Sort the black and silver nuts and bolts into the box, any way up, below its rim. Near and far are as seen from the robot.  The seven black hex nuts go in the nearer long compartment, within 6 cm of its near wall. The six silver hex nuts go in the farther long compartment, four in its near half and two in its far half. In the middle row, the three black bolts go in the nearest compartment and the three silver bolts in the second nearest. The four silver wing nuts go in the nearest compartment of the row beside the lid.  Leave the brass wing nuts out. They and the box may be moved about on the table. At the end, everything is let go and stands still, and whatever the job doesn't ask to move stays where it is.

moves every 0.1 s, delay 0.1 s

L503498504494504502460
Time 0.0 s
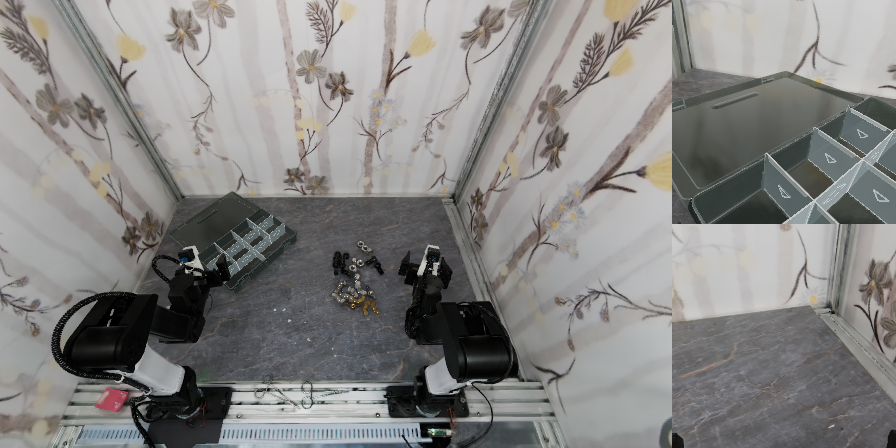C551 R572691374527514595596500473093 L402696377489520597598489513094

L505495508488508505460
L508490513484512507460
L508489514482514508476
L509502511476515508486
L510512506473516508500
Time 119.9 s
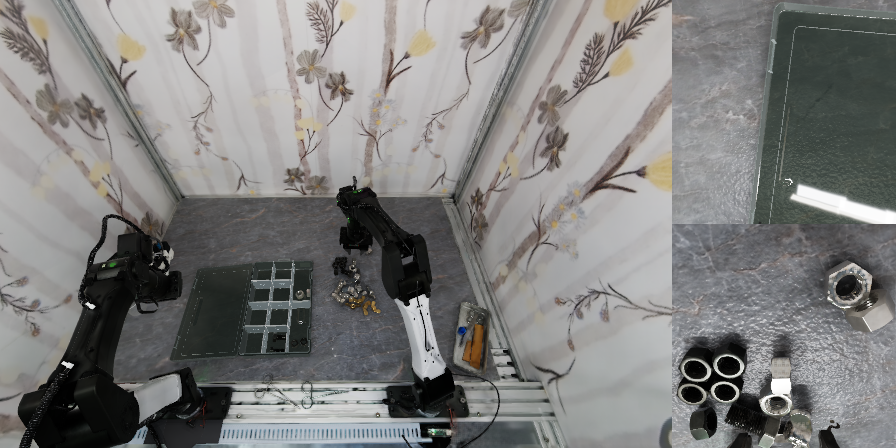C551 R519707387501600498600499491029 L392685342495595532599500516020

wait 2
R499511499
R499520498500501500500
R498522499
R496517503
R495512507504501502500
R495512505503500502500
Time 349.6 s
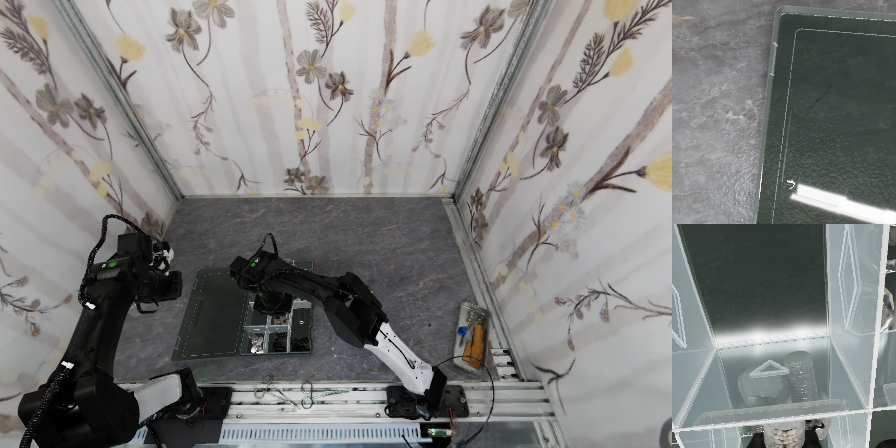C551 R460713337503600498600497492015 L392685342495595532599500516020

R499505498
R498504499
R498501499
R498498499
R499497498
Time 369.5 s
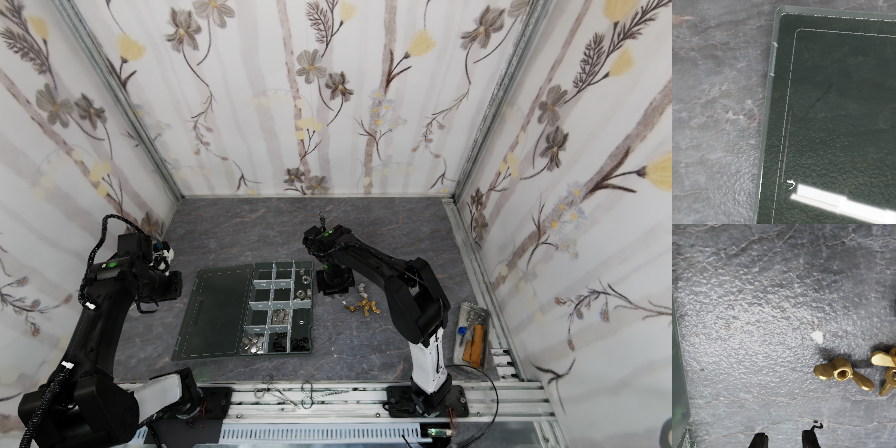C551 R505704349503600493599498515014 L392685342495595532599500516020

R533499524505493503500
R522496517506494503500
R518496515506494503500
R516496513506494503500
R516496514505495503500
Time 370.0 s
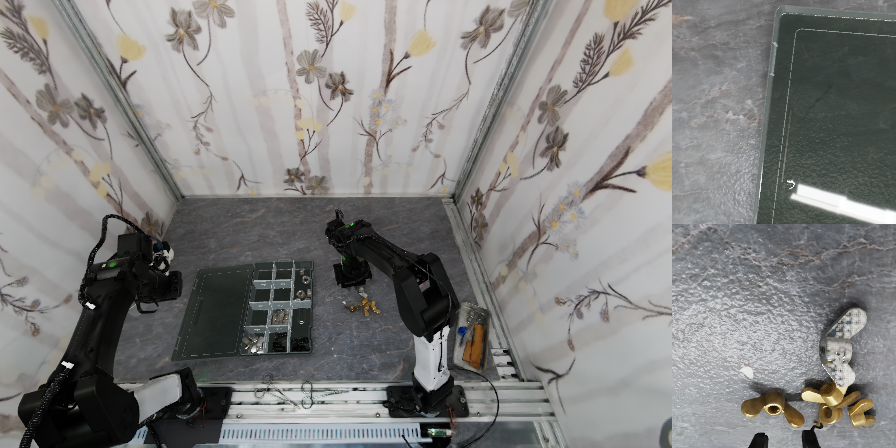C551 R515707355503600494598498520014 L392685342495595532599500516020

R514495512505496502500
R511495510505497502500
R509498508505497502500
R509499507504497502500
R509499507504498502500
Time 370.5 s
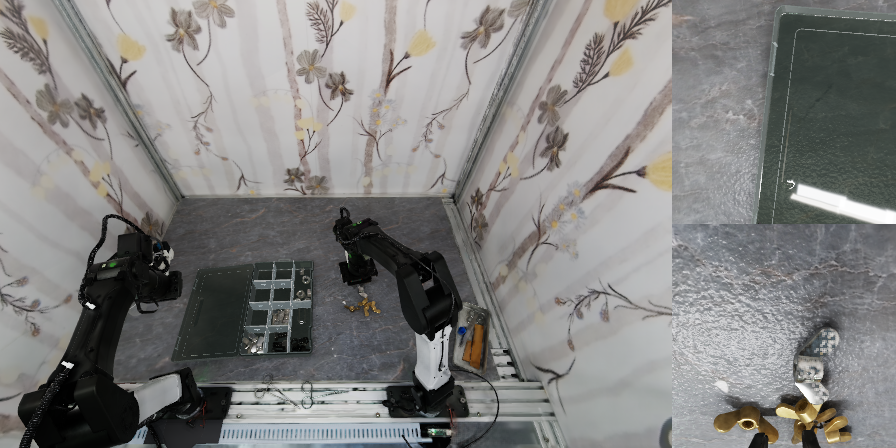C551 R520708357503600495598499521014 L392685342495595532599500516020

R508498508504498502500
R507500507504498502500
R508500507504498502500
R506499505503498501500
R504497504503498501500
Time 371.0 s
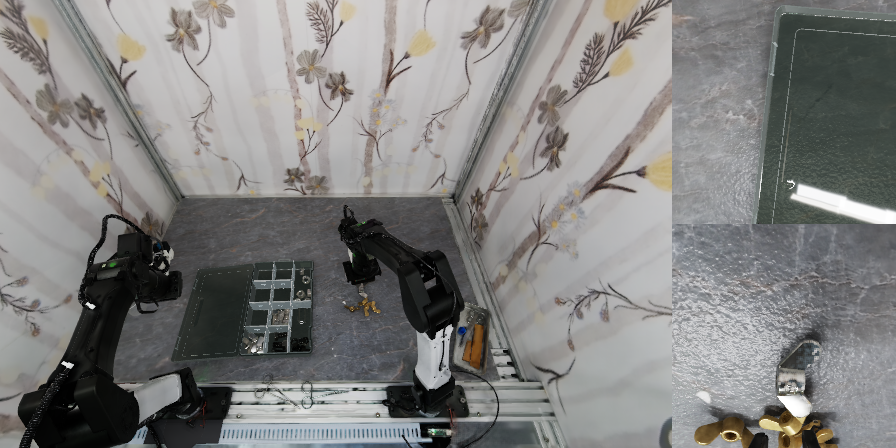C551 R522710359502600496598499522014 L392685342495595532599500516020

R502497503503498501500
R502496503503499501500
R502497503503499501500
R502496503503499501500
R502497502503499501500
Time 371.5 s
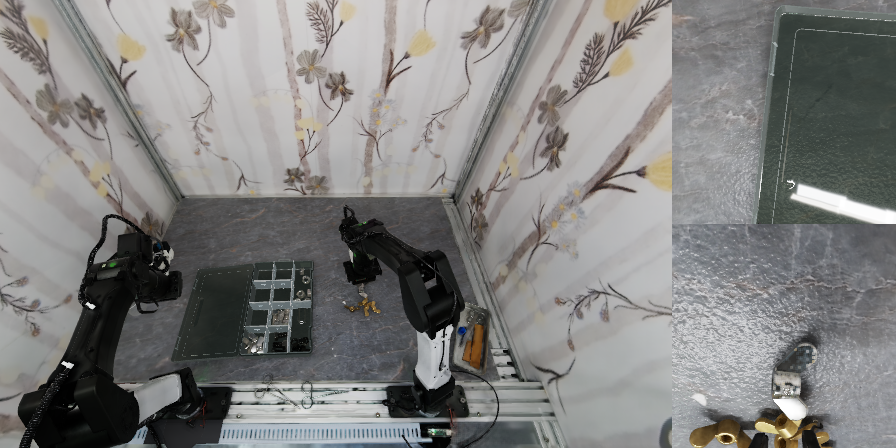C551 R522710359502600496597499523014 L392685342495595532599500516020

R502496502
R501495502
R500494502
R499497501
hold
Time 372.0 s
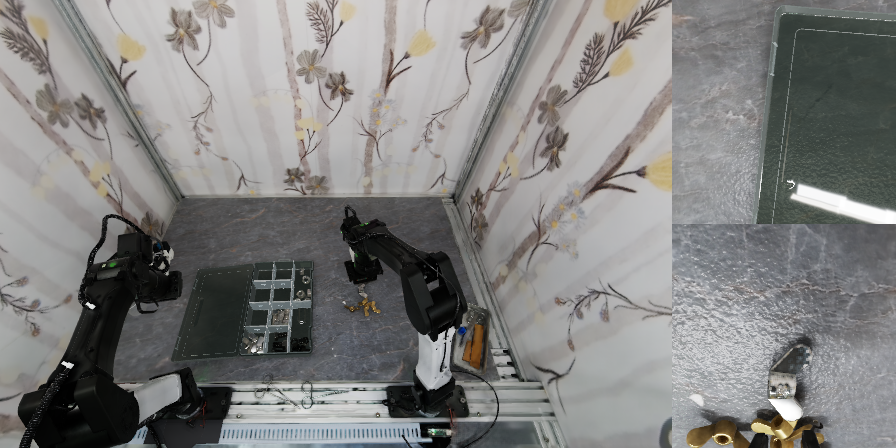C551 R523709360501600499597499524014 L392685342495595532599500516020

hold
hold
R499508498499506500518
R499516496499512500518
R499523496499512500509
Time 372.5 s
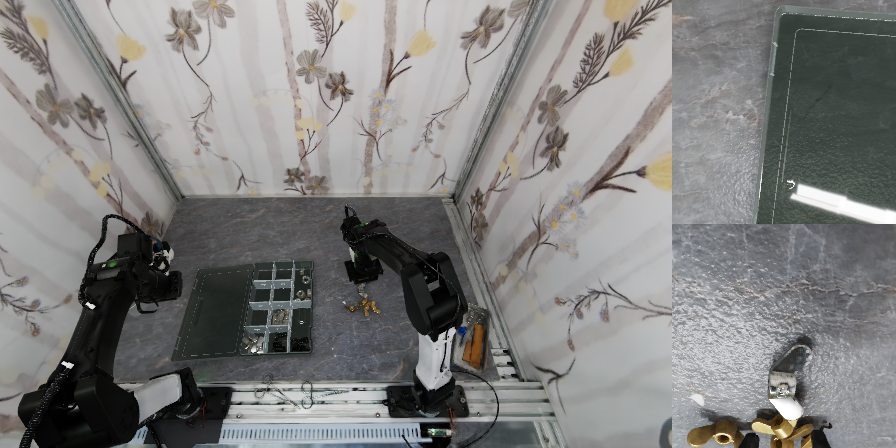C551 R523710360501600499598499521031 L392685342495595532599500516020

R498524497500510500500
R497521500500508501500
R497516502500506501500
R497515503500504501500
R496516501
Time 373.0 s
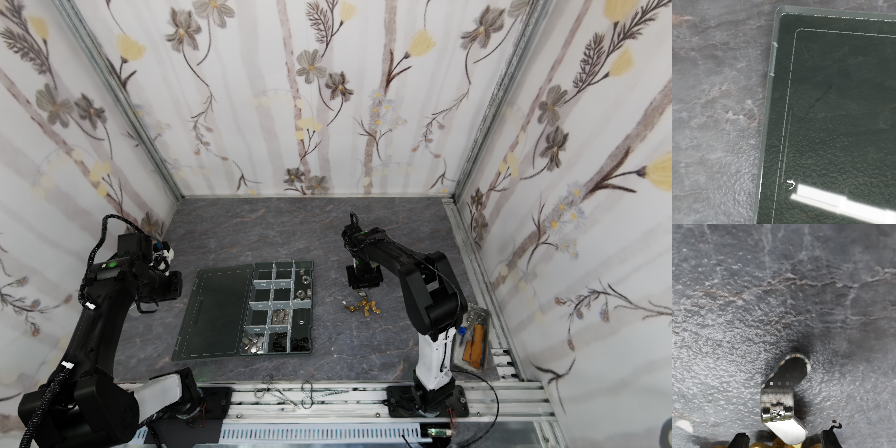C551 R523715359501600500599499513031 L392685342495595532599500516020

R497518498
R498519498497501499500
R498520497497501499500
R498521497497501499500
R499518497497501499500
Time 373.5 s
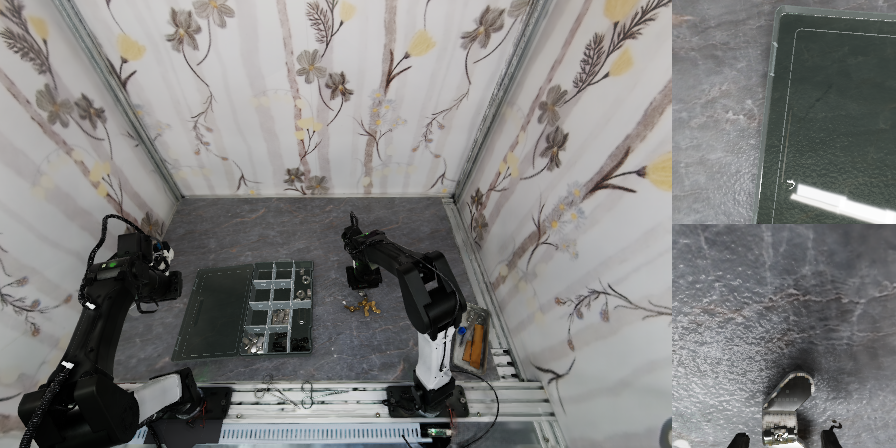C551 R523718359500600501599499512031 L392685342495595532599500516020

R499514498497502499500
R499512498497502499500
R499511497497502499500
R499511497497501499500
R499511496497501499500
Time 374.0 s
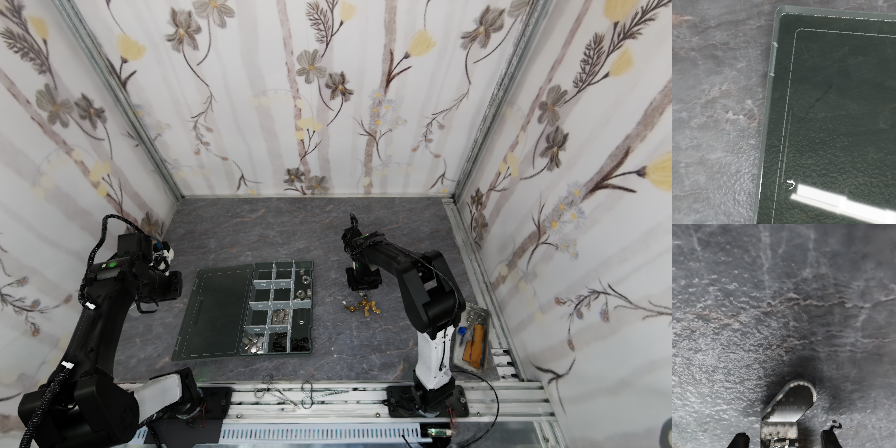C551 R523719359500600501599500512031 L392685342495595532599500516020

R500510497497501499500
R500506498
R499502499
hold
hold
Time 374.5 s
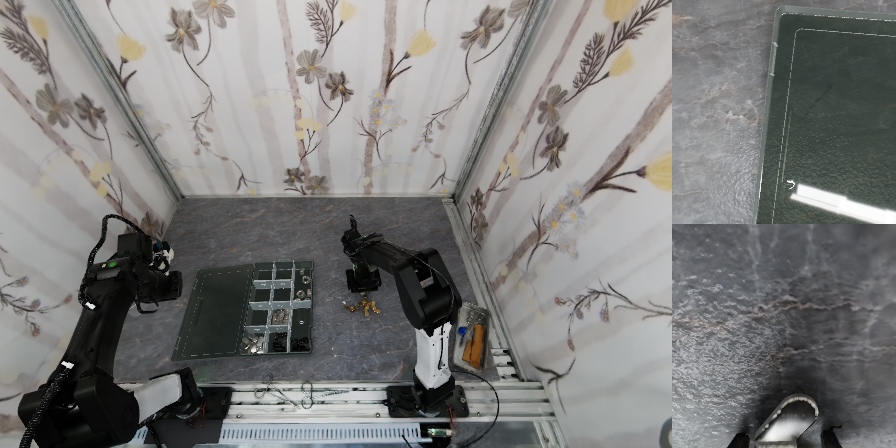C551 R523722359502600498599499510031 L392685342495595532599500516020

hold
hold
hold
R499500500500500501468
R499499500500500501468
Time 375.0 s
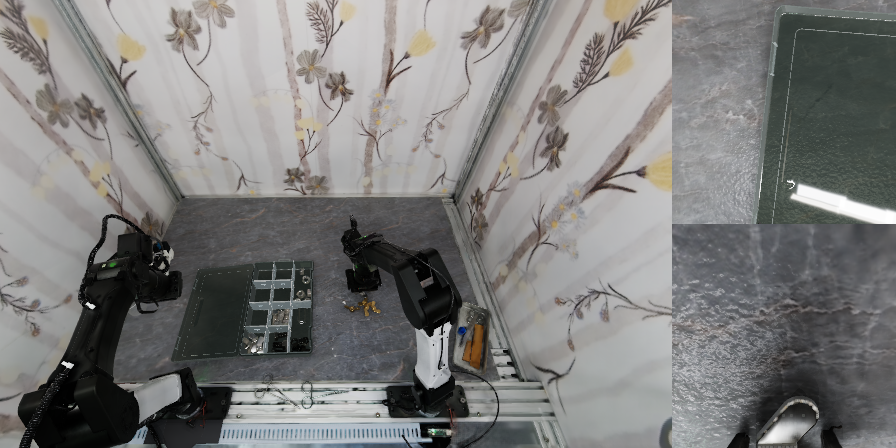C551 R523722359501600499599499510019 L392685342495595532599500516020

R500500499500500500481
R500500499500500500481
R500500500500500500481
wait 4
R499488499
R499477499
R492466496
R485456494
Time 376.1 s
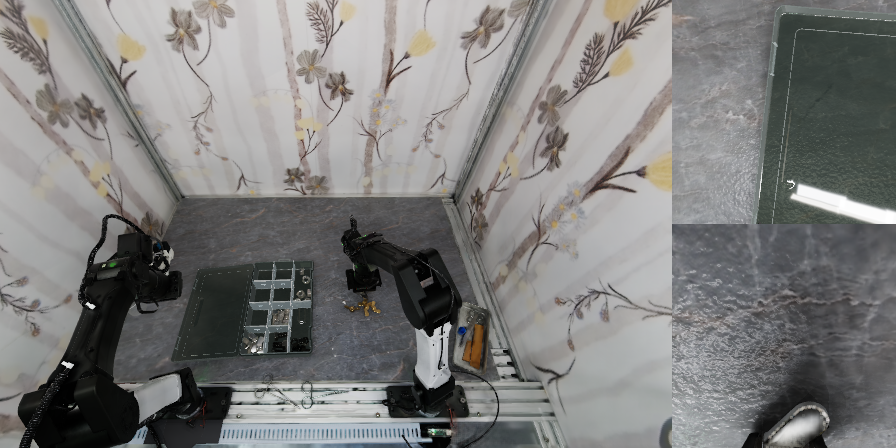C551 R523720358502600496599498510020 L392685342495595532599500516020

R476455490
R472456485502501502490
R470463482501502502490
R469467480501503502490
R469471480501504502490
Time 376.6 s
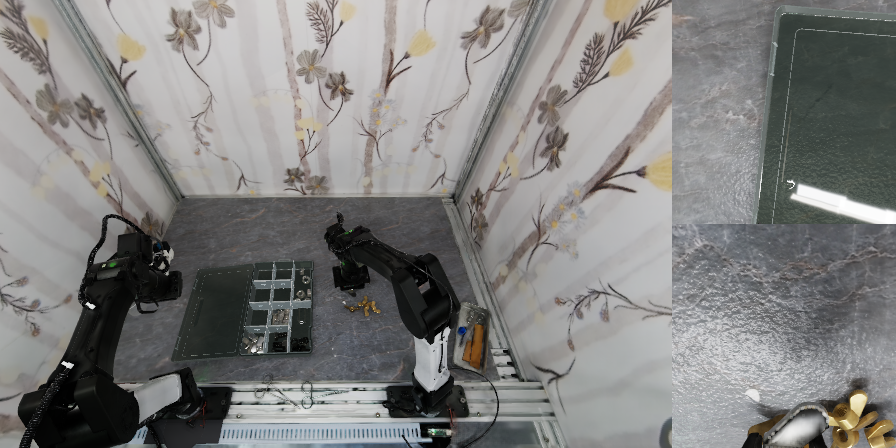C551 R511709353501600497599499512020 L392685342495595532599500516020

R467472481502505502490
R466473482502505502490
R466474482502505502490
R466478482502505502490
R467483481501505501490
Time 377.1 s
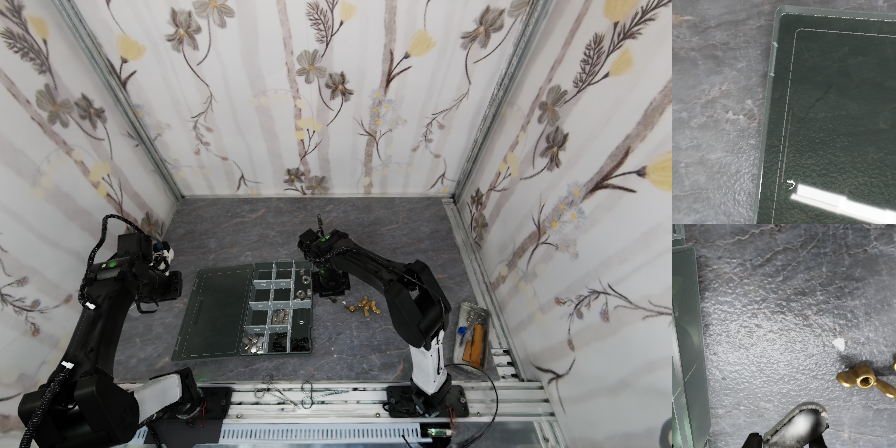C551 R495702345499600499599501511020 L392685342495595532599500516020

R466488481500505500490
R465491482500505500490
R466493482500506500490
R466492481500506500490
R466492482500505500490
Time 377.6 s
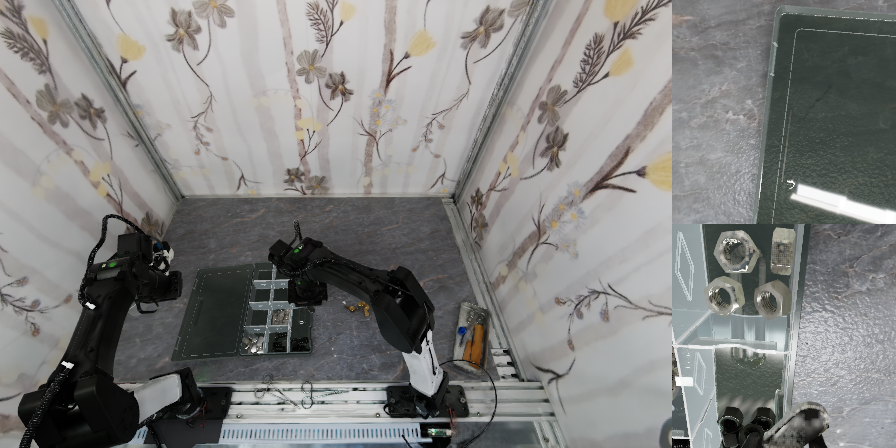C551 R480699336498600500600502509020 L392685342495595532599500516020

R465493482500505501490
R466495482500505500490
R466496481500505500490
R466497481500504500490
R466497481500504500490
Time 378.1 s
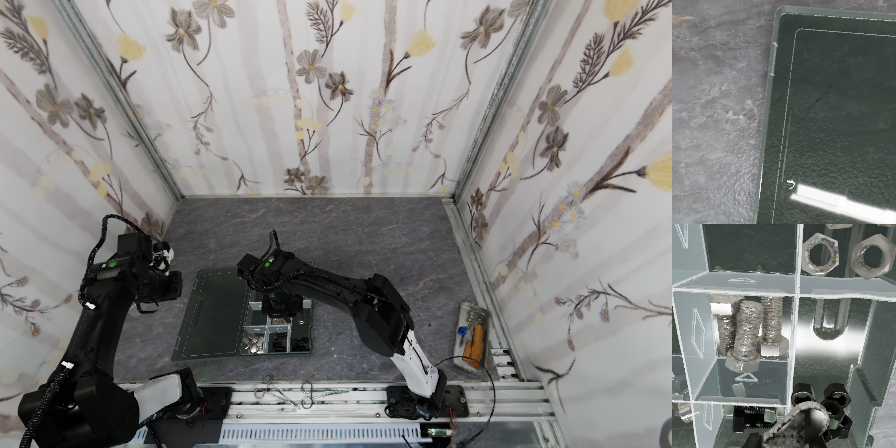C551 R464699328496600500600504506020 L392685342495595532599500516020

R467498482500504500490
R467500482500504499490
R469503482500504499490
R470505482500504498490
R478507485500503498490
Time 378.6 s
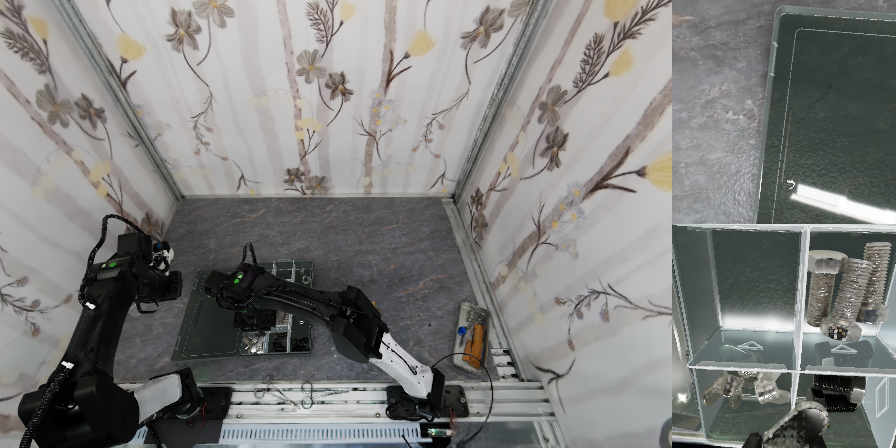C551 R448700320494600500600506504020 L392685342495595532599500516020

R484507489501503498490
R494508494501503498490
R497508498501503498490
R499510502
R500513503
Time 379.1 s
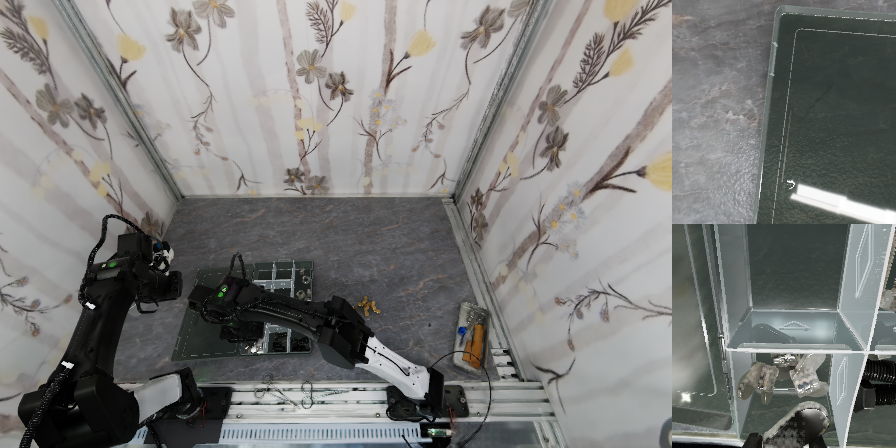C551 R444704317495600500600505502020 L392685342495595532599500516020

R501518504
R501519504
R499510504
R497505505503500502490
R497503505503500503490
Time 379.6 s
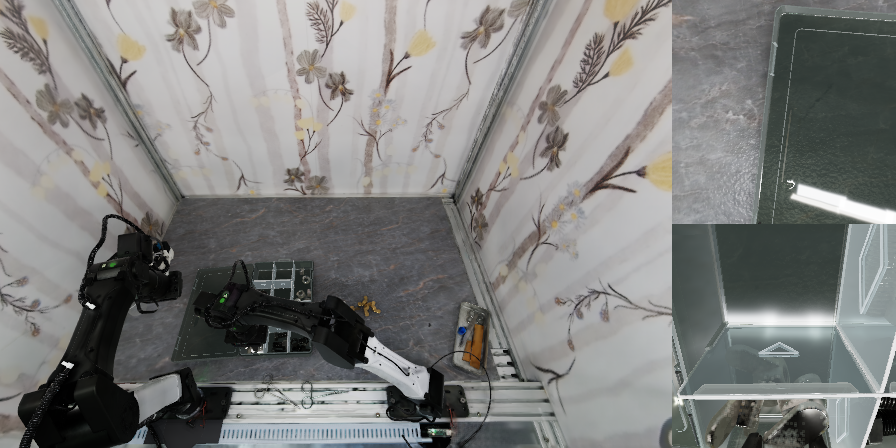C551 R445711316498600499600502502020 L392685342495595532599500516020

R499504504502500502490
R500502504502500502490
R498497504503500503490
R499498504503500503490
R500500504502500502490
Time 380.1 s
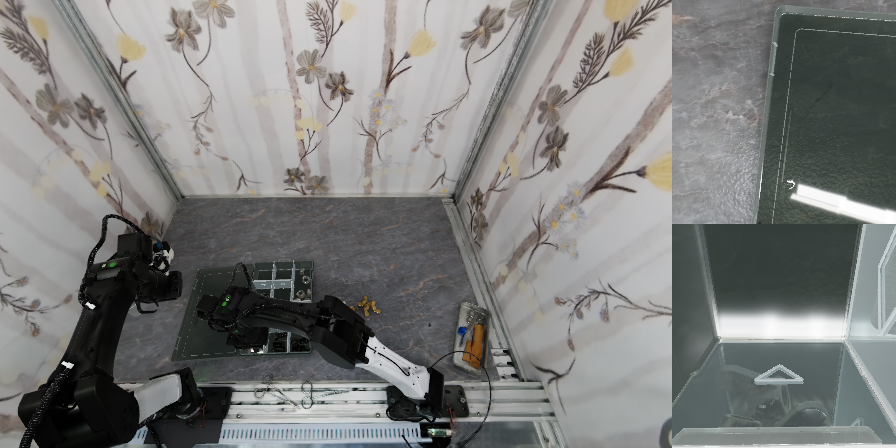C551 R445715316498600499600502502020 L392685342495595532599500516020

R500499504
R500499503
R501499503
R501499503
R501499503
R501499503
R501499503
R501499503
R501499503
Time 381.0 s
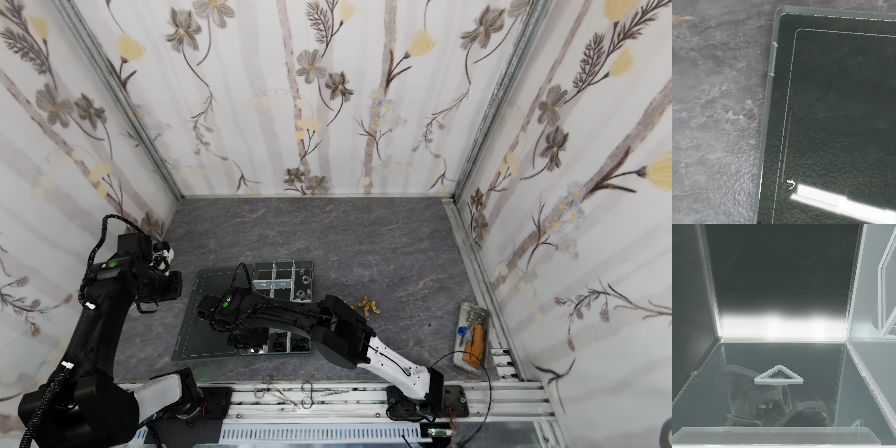C551 R445715316497600499600503502020 L392685342495595532599500516020

R501499502
R501499502
R501499502
R501499502
R501499502
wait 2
R501499501501500500514
R501499501501500500512
R500499501501500500510
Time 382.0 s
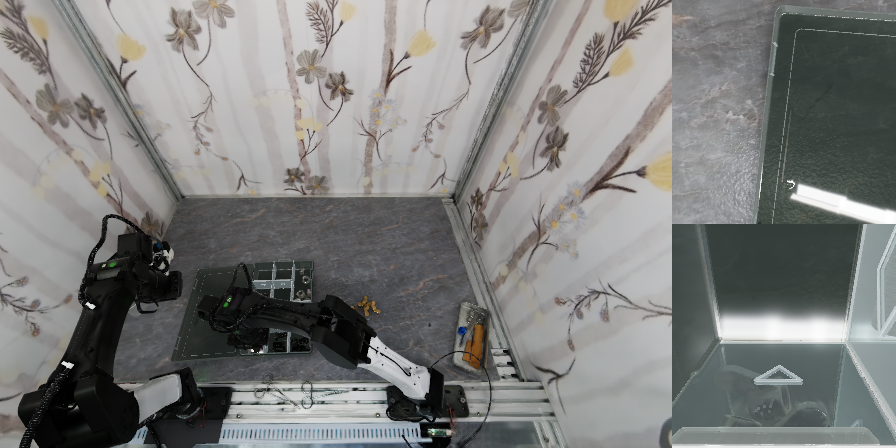C551 R445715317497600500600503501024 L392685342495595532599500516020

R498499500
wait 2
R499487500
R499475500
R497462500
R498454499
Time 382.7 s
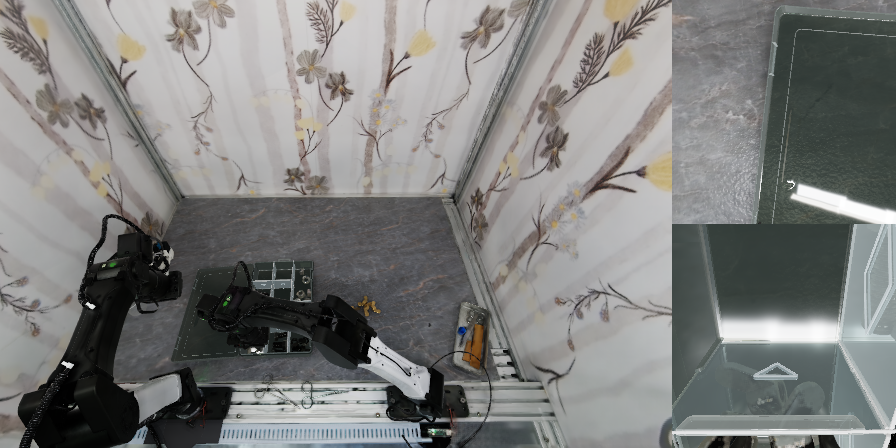C551 R444710318495600502600505502030 L392685342495595532599500516020

R510460497500496501500
R524473494500492500500
R535485493501487501500
R530479495505482508500
R520475500508480515500
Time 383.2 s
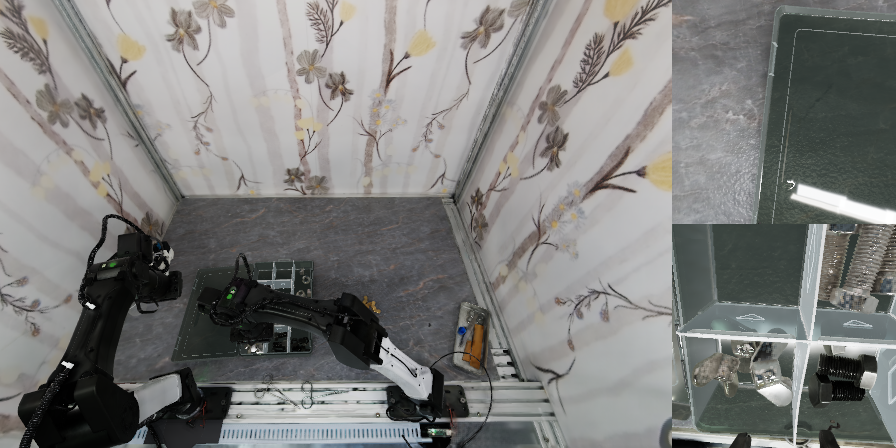C551 R454701315497600503599503513030 L392685342495595532599500516020

R512476503510478518500
R509482505511478518500
R508487505511477517500
R507489505512477516500
R506487505513477516500
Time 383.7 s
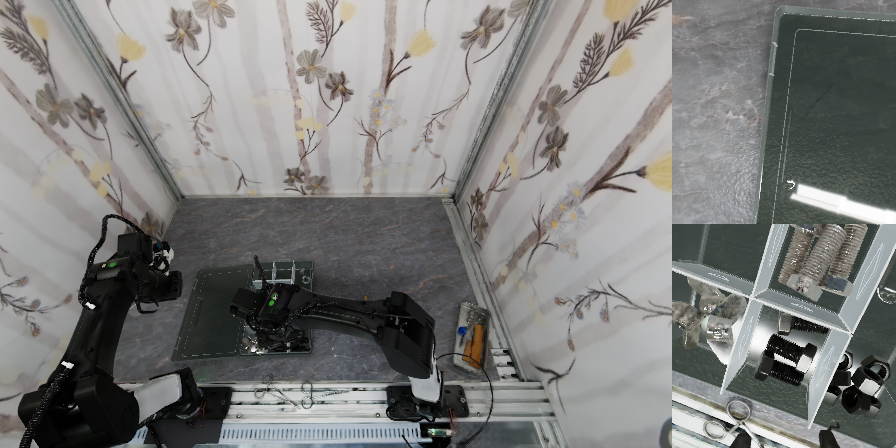C551 R466697315480597512590514540030 L392685342495595532599500516020

R505486504514478516500
R505485504515478516500
R506486504516478515500
R507486504516478515500
R508486504517479514500
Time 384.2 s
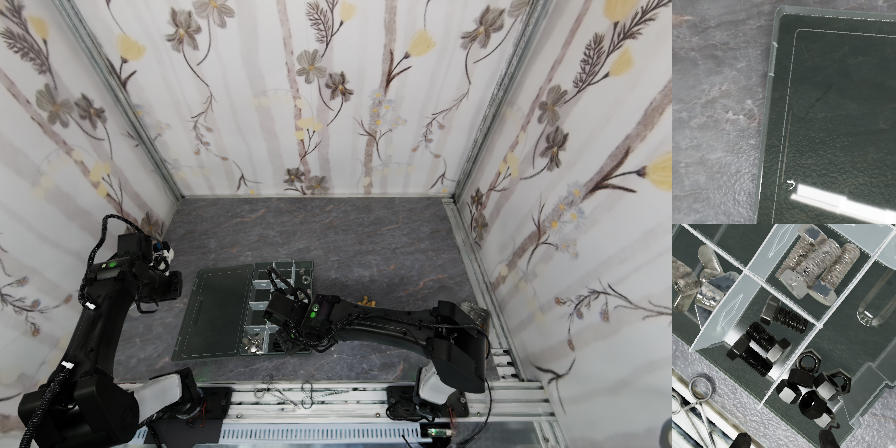C551 R475695315464591520574515566030 L392685342495595532599500516020

R508486504517479514500
R508486503518480514500
R507486503517481513500
R502486503514484511500
R499486503511487510500
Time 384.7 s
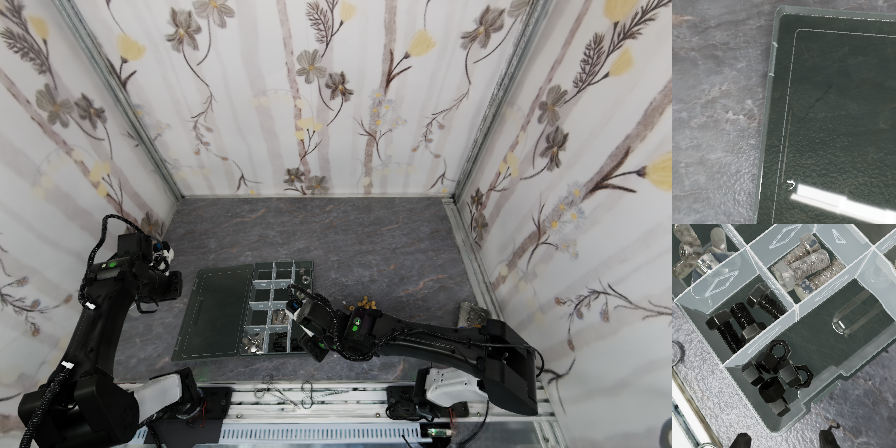C551 R484694315450582528556506583030 L392685342495595532599500516020

R497487501508489509500
R498490499506491508500
R498490498505492508500
R497490498504493508500
R498491498503493507500
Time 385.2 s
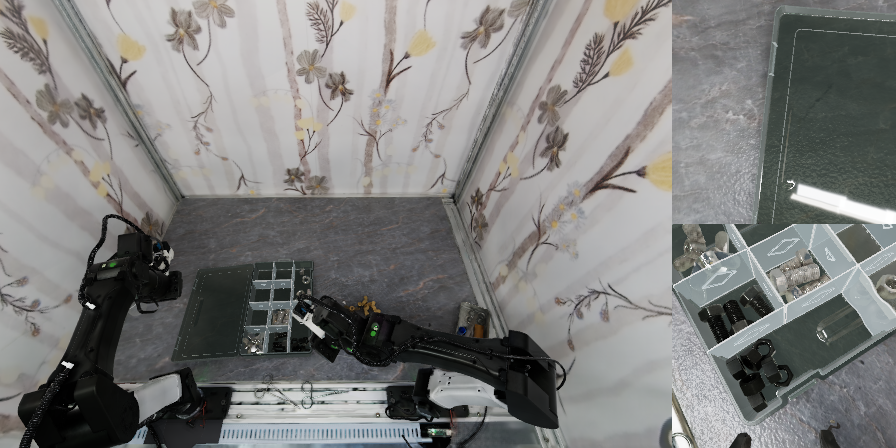C551 R488693316445577532549499587030 L392685342495595532599500516020

R497490498503493507500
R495491497502494507500
R492492496500495507500
R490492497499496506500
R490492497498496506500
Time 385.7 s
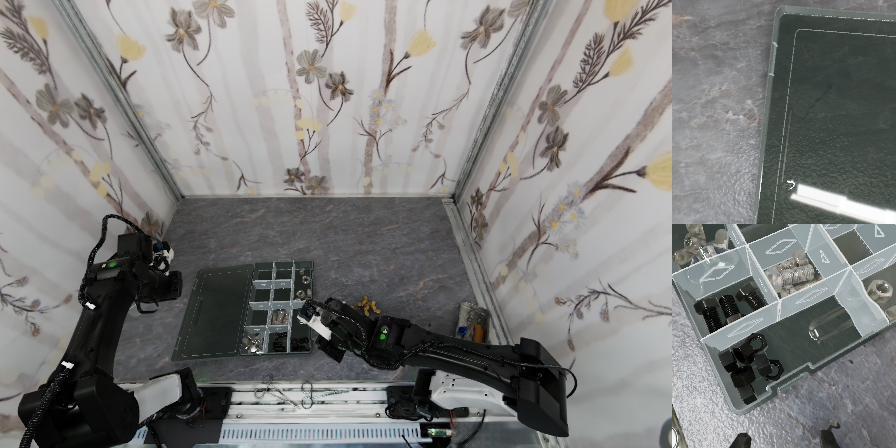C551 R490693316443575533546495589030 L392685342495595532599500516020

R490492497498497506500
R490492497498497506500
R491493497498498505500
R493494498499498504500
R496496499
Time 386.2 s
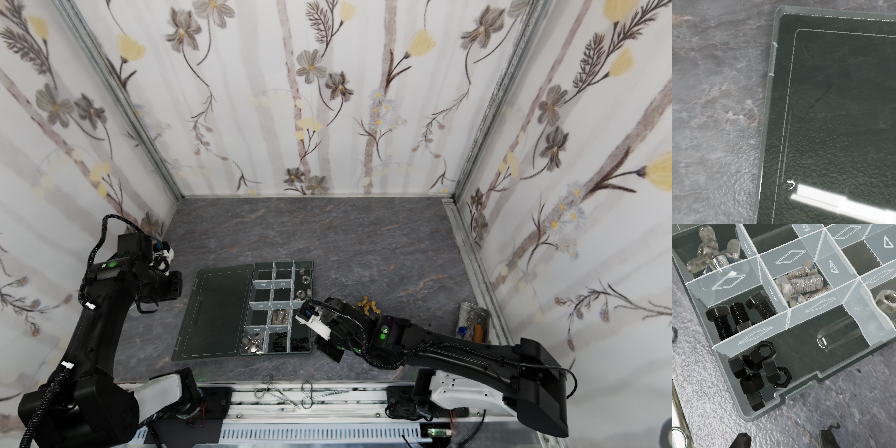C551 R488692315440574530543498590030 L392685342495595532599500516020

R498497500
hold
hold
hold
R490499501500499498500
R479499502500497496500
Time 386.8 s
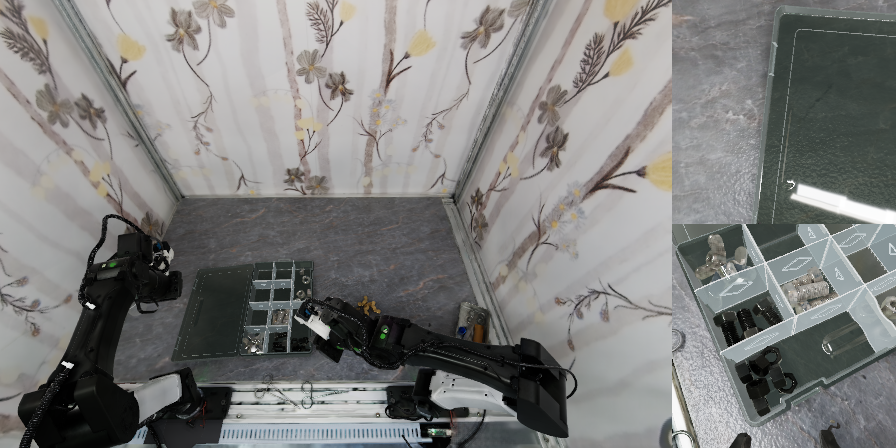C551 R487691315438573530543499590030 L392685342495595532599500516020

R467501502499494494500
R461503501500492492500
R459505499500489491500
R460507497499487489500
R462510497499486488500
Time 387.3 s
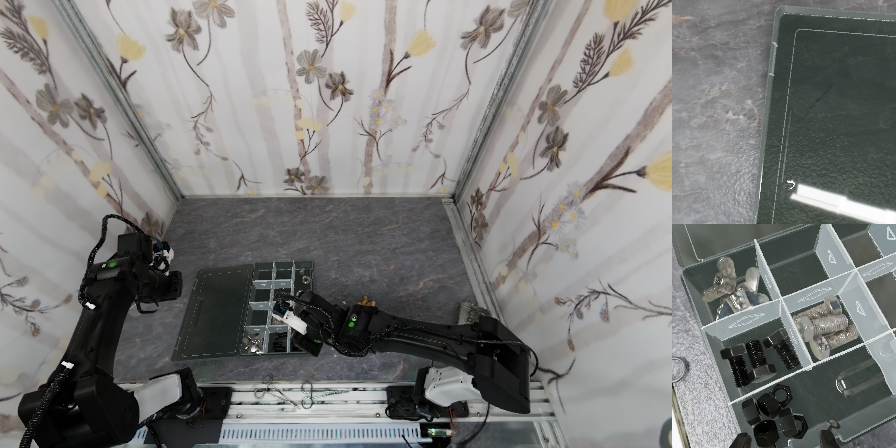C551 R472692318443578524535497593030 L392685342495595532599500516020

R464513495498485487500
R466516492497484486500
R467518491497483485500
R468519491496483485500
R471521490496483486500
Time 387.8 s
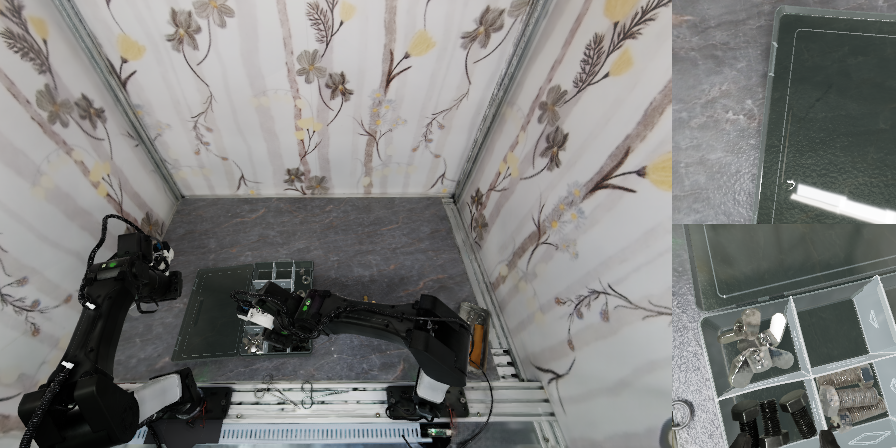C551 R456694320448584515521495598030 L392685342495595532599500516020

R485519489496487488500
R490519488496489489500
R492518488496490490500
R487517490497490491500
R492517489497492492500
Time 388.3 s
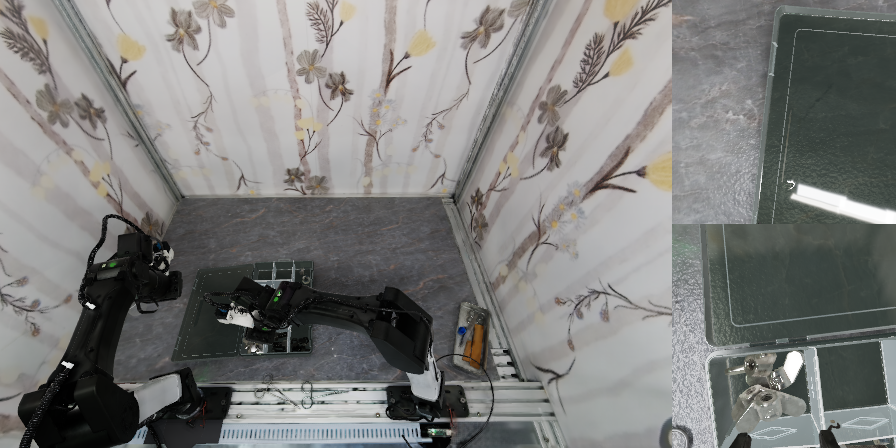C551 R446698320454588507508497600030 L392685342495595532599500516020

R496519489497493492500
R499518489497494492500
R497517490497494493500
R497517490497495493500
R498517490497495493500
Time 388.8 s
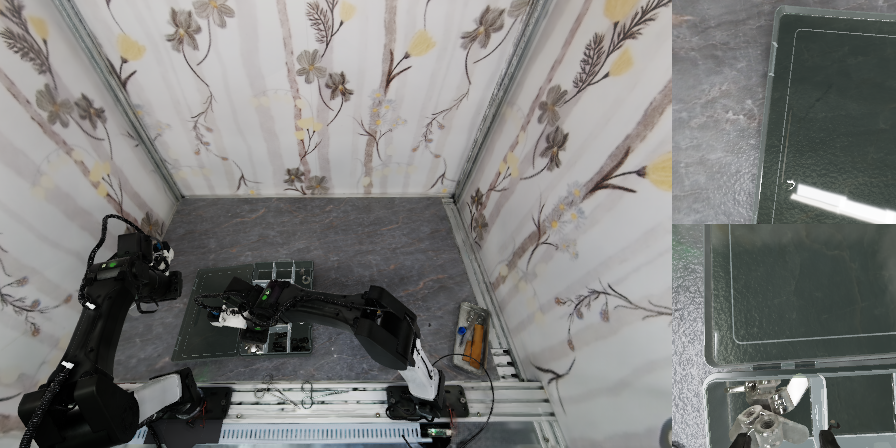C551 R442701320457590504503497600030 L392685342495595532599500516020

R498517490497495494500
R498517490497495494500
R500515490497496494500
R502513490498496494500
R503511490498497495500
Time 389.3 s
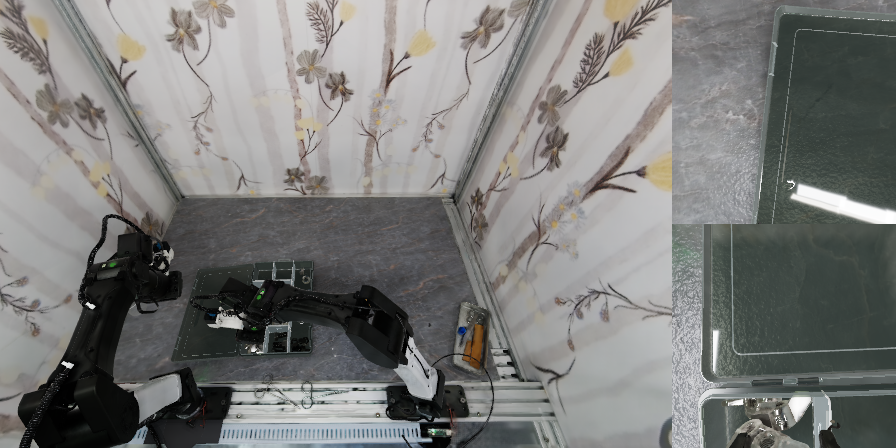C551 R440703320458591502501498600030 L392685342495595532599500516020

R504511490498497495500
R504511490498497495500
R504511490498497495500
R503510491498498496500
R503508494498498497500
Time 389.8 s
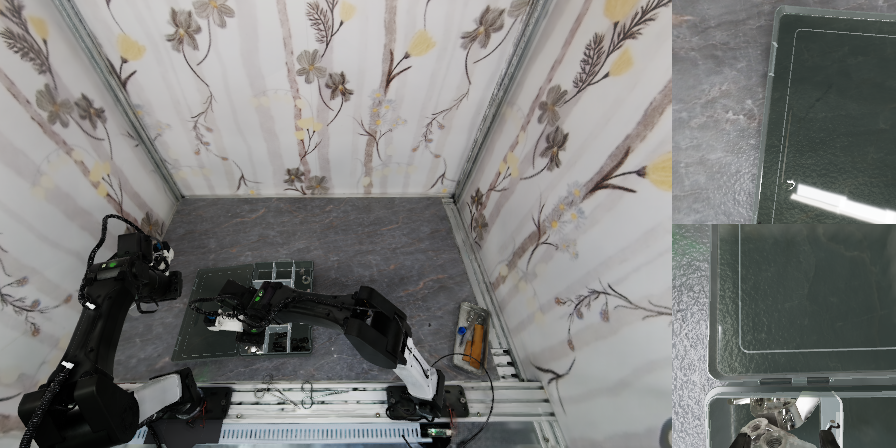C551 R440704319460592501499499600030 L392685342495595532599500516020

R502503498
hold
hold
R499499502
hold
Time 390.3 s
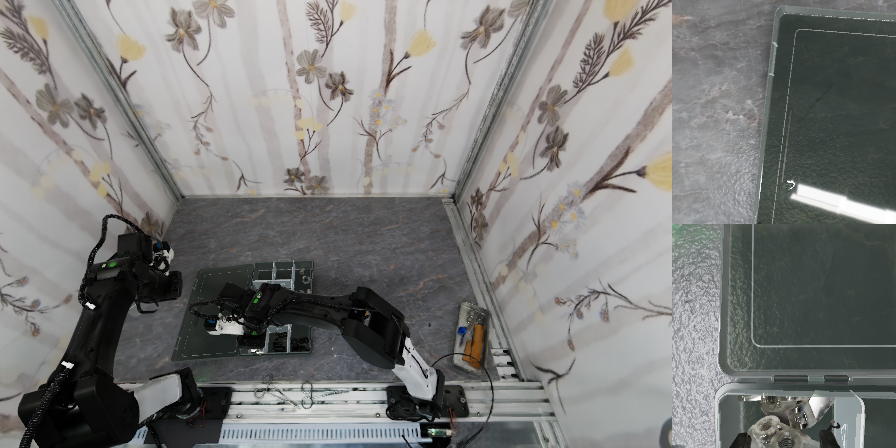C551 R441706317462592499497500600030 L392685342495595532599500516020

hold
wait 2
R499504501
R498507501
R496509502
R495510502
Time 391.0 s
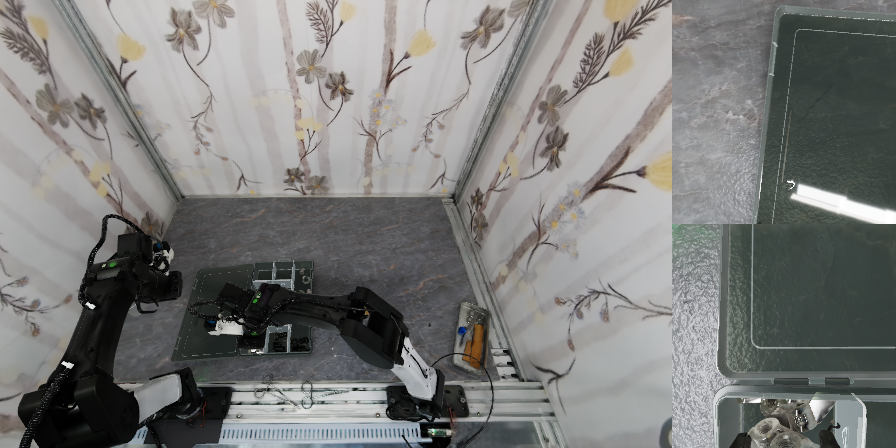C551 R441707317463593498497501600030 L392685342495595532599500516020

R494510503
R493508503
R494505503
R495505502
R496506501
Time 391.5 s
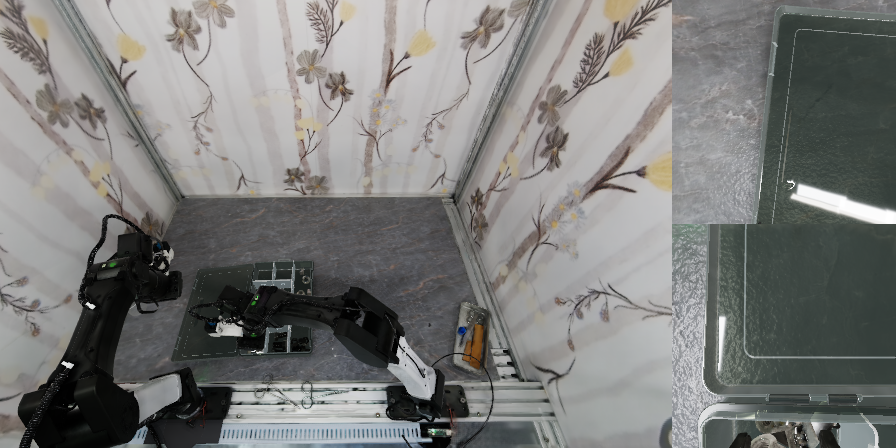C551 R440711318463593498497501600030 L392685342495595532599500516020

R496506501
R498509501
R500512500
R501512500
R502511500
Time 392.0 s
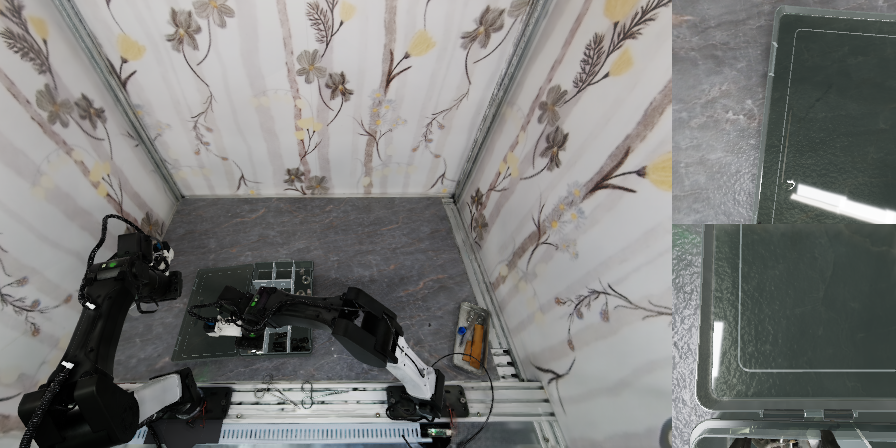C551 R438711318461592499497500600030 L392685342495595532599500516020

R502509500
R502507499
R503506499
R503506499
R502505499
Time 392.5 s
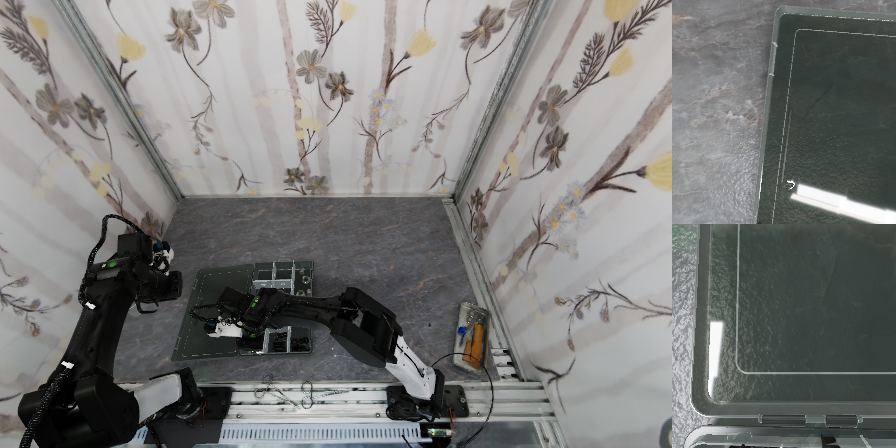C551 R438713318462592498497500600030 L392685342495595532599500516020

R501502499
hold
hold
hold
hold
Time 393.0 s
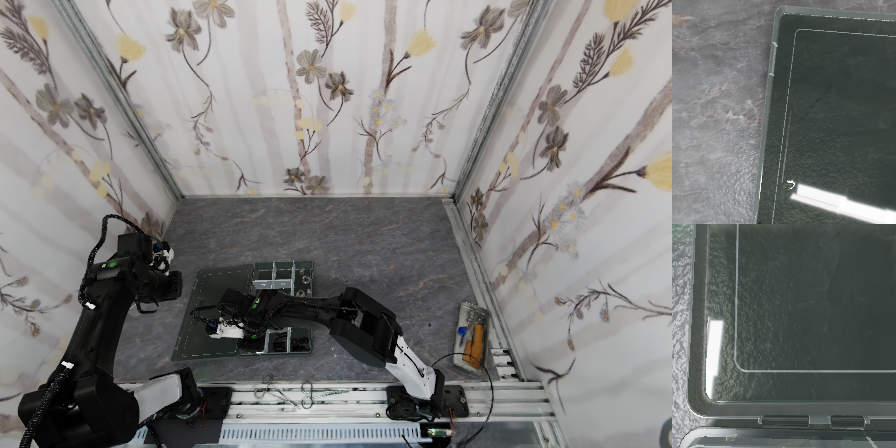C551 R439714318462592498497500600030 L392685342495595532599500516020

hold
R500500500500501500470
R500500500500501500470
R501500502501501499485
R502500503501501499485
R502500502501501499485
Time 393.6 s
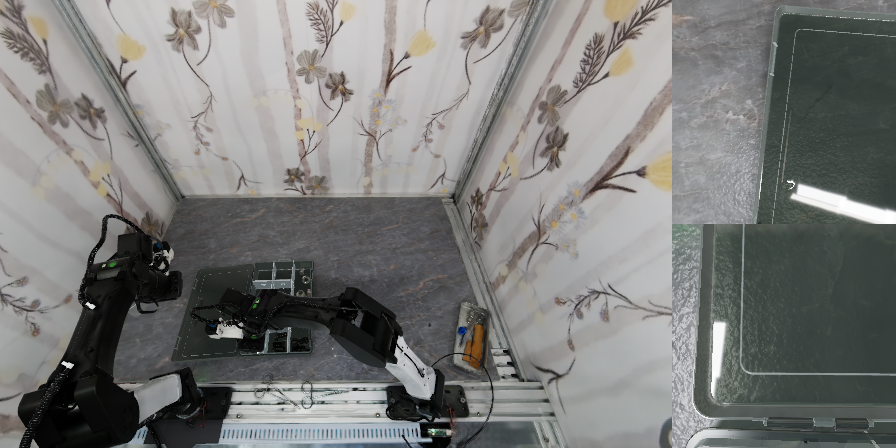C551 R438714317461592497497501600015 L392685342495595532599500516020

R501500502
hold
hold
hold
hold
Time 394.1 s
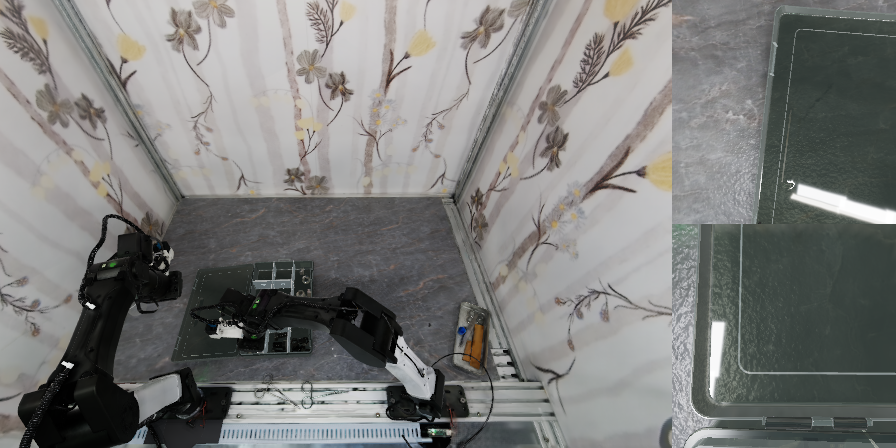C551 R438714318461592498497501600015 L392685342495595532599500516020

R502498501
R503496502
R504494502
R505493503
R506491503500503499490
R507489504499505498490
R508487504497512496490
R508485504496518494490
R507485504494522494490
R504486503493524494490
